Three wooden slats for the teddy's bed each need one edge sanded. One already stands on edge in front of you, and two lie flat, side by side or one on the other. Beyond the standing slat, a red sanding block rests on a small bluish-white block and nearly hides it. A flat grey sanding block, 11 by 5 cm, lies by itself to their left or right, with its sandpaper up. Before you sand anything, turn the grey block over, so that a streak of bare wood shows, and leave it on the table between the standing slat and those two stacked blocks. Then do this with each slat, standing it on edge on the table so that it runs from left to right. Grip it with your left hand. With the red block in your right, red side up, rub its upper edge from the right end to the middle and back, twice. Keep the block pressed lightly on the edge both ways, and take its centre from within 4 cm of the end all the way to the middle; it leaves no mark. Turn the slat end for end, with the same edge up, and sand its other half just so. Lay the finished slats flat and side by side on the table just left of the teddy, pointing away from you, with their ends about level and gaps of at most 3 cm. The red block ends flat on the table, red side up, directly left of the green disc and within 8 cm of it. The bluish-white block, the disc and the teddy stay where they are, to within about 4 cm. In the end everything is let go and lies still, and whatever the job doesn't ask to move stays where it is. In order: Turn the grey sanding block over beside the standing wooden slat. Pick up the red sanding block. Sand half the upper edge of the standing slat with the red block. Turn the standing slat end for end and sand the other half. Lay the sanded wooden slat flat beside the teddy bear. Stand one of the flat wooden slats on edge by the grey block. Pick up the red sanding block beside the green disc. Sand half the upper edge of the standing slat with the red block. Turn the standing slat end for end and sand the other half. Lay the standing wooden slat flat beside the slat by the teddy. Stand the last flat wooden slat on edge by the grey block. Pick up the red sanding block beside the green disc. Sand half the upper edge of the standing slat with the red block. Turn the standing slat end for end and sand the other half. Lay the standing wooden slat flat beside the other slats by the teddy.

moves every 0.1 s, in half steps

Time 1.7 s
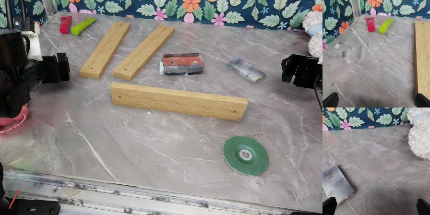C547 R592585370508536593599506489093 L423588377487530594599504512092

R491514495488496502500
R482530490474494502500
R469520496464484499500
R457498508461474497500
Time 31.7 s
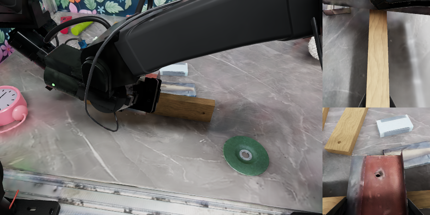C547 R488589347515563576598503478062 L461598353568573490483503402019

R456516506490482518490
R464516503491490520490
R468514501491494520490
R472514500491494520490
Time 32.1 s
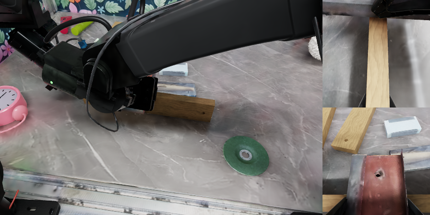C547 R486589347512563577598502483062 L461598353568573490483503401019

R474514500491496520490
R476514499491496520490
R476514499491498520490
R476514499491498520490
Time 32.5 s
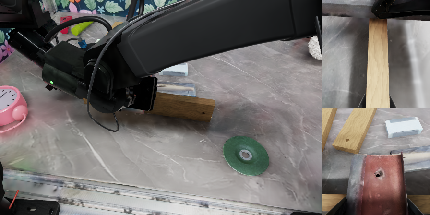C547 R486589347511563577599502484062 L461598353568573490483503401019

R498520500490476499490
R518524501489454481490
R536526499486444472490
R551528501484444462490
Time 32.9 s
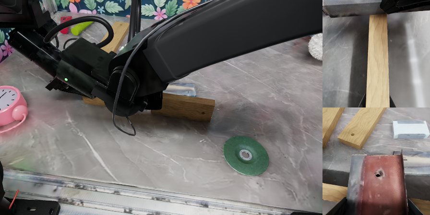C547 R488589347501563577600498501062 L461598353568573490483503401019

R567526501485460468490
R586526492488474469490
R601528486488484473490
R608528480489490477490
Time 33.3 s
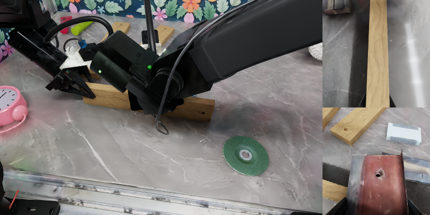C547 R498589346496564577599491513062 L461598353568573490483503401019

R614530480487494482490
R616530479488494484490
R616530477488496484490
R614530478490496483490
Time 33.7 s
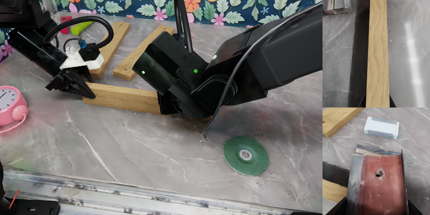C547 R513589344496565576599490514062 L461598353568573490483503401019

R610530476490496483490
R607530475490496485490
R602528475490508485490
R596528476490518487490
